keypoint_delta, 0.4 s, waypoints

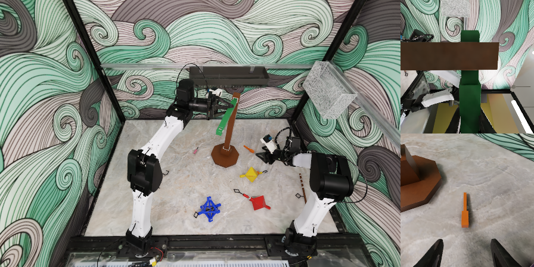R 340 826 583, -55 57 60, 72 -3 69, 58. L 119 474 541, 99 0 -16, 0 -100 1, 20. Camera 876, 0 76 65, 100 -1 0

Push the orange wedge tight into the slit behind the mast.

R500500500496500497503499503 L504501511501520501501480501
